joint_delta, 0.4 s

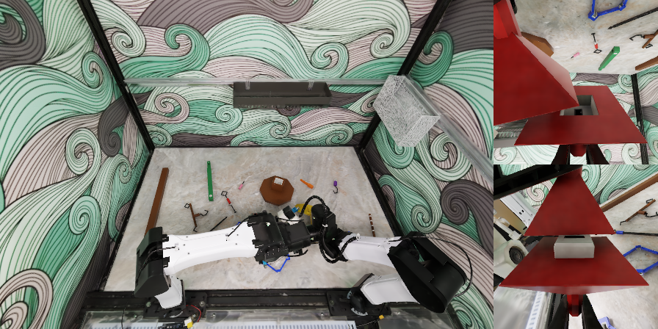R joints 34 81 21 38 -62 13, 159 -16 138, -13 98 -18, 85 2 -52, 12. L joints -75 94 85 -75 -53 98, 206 39 230, 79 14 -59, -16 99 1, 17. Camera -135 75 876, 65 -1 -76, -1 -100 1

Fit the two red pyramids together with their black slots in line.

R527528521578520540488 L487461486559450492483
